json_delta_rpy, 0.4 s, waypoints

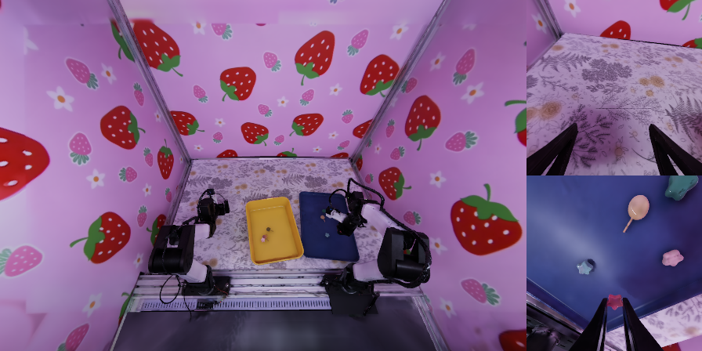R 220 -328 48, -1 9 -100, 69 -72 -8, 21. L 383 305 64, 86 1 -51, 5 -100 7, 93. Camera -105 60 889, 63 0 -78, -1 -100 0

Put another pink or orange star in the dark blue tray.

{"right": {"position": {"x": 16.3, "y": -8.5, "z": -22.0}, "rotation": {"roll": -0.6, "pitch": -5.1, "yaw": 0.0}, "grip": 0.19}, "left": {"position": {"x": 0.1, "y": 0.1, "z": 0.2}, "rotation": {"roll": 0.1, "pitch": 0.0, "yaw": 0.0}}}
